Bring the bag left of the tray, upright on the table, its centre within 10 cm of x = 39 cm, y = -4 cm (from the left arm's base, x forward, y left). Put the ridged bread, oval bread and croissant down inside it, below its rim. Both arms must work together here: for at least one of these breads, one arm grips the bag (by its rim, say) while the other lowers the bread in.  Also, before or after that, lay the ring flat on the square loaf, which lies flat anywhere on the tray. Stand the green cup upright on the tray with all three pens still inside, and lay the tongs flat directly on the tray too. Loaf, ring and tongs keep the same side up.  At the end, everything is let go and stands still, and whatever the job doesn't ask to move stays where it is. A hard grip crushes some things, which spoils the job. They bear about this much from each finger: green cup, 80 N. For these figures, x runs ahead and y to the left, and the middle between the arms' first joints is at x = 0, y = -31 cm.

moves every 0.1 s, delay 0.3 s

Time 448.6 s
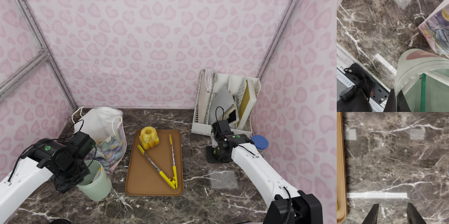C544 R555675348498595531600502500039 L417660317477596513573508568004

L548486514504506501497
L544487521503504501497
L540487525503503501497
L535490529503501501497
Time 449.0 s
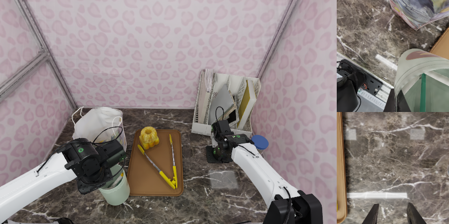C544 R555675348498595531600502500039 L440660315478596516586511551004

L531492531503500501497
L525500529503499501497
L519508528502498501497
L509514519502498501497
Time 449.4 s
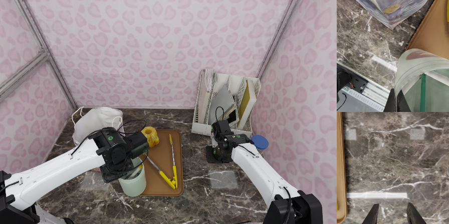C544 R555675348498595531600502500039 L456658324479596517588510547004

L504516514503498501497
L499513508504499500497
L495514504503499501497
L494511503
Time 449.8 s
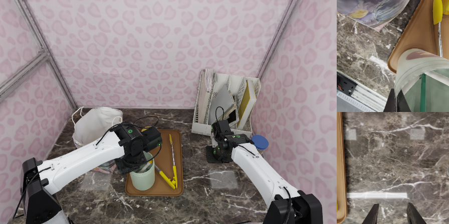C544 R555675348498595531600502500039 L464661331478596516587512547004

L494507503503499501497
L494502503503499501497
L493500502
L493498502
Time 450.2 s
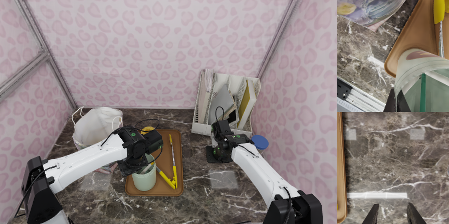C544 R555675348498595531600502500039 L465667332479596517587511548004

L492498501
L491498501
L491498501
L492498501
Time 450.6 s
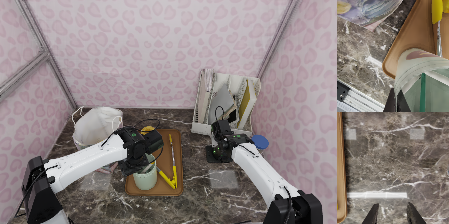C544 R555675348498595531600502500039 L466668333479596517587510548004

L492498500
L493498500
L494498500
L496498499
L498498498
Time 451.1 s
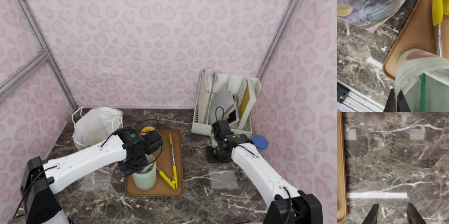C544 R555675348498595531600502500039 L465668333479596519587510548004

L499499498
L499499498
L499499498
L500499498
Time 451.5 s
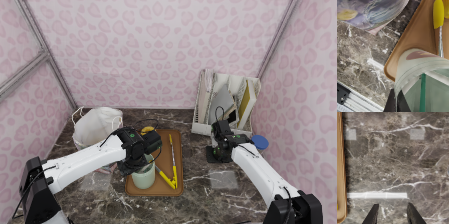C544 R555675348498595531600502500039 L464668334478596519587510549004

L500499498
hold
hold
hold
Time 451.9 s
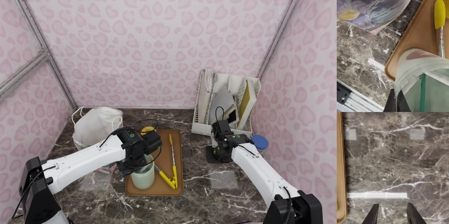C544 R555675348498595531600502500039 L463667333477595519587511549004

L502500500
L502500500
L502500500
L502500500
L502500500
L502500500500501499540
L502500500500501499540
L502489500500501498540
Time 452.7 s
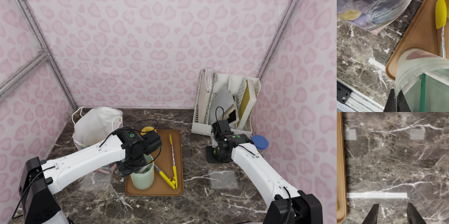C544 R555675348498595531600502500039 L463667333477595519586511549004

L502480500501501498518
L498466499503500497510
L492458497504500496500
L477458490507501495500
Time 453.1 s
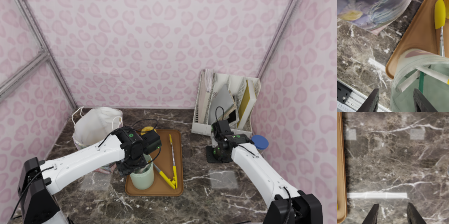C544 R555675348498595531600502500039 L463666333478595520587510549054

L464461486510501494500
L461469486510500495500
L464476490509500497500
L480490498505501500500
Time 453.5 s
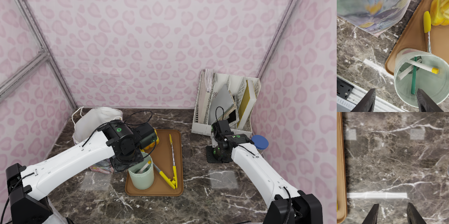C544 R555675348498595531600502500039 L461653332485596526587500549059

L492502503502502503500
L499507505500502504500
L501506506500501503500
L502504506
